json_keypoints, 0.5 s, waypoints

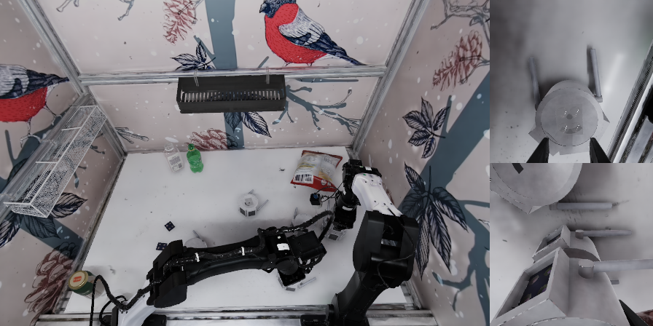R 318 -374 101, -1 0 -100, 94 -34 -1, 78. L 143 -184 95, 9 -26 -96, -95 -32 0, 35. Camera -97 -62 895, 65 2 -76, 0 -100 -3
{"right": {"points": [319.6, -373.4, 220.8, 272.3, -357.4, 101.2, 364.3, -390.3, 100.4]}, "left": {"points": [133.0, -152.6, 210.6, 117.5, -192.2, 95.1, 169.3, -174.9, 95.2]}}

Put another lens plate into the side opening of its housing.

{"right": {"points": [318.6, -375.3, 210.9, 278.4, -360.9, 90.9, 358.8, -390.9, 91.0]}, "left": {"points": [132.2, -155.6, 194.1, 119.2, -197.2, 78.9, 170.5, -175.7, 78.8]}}
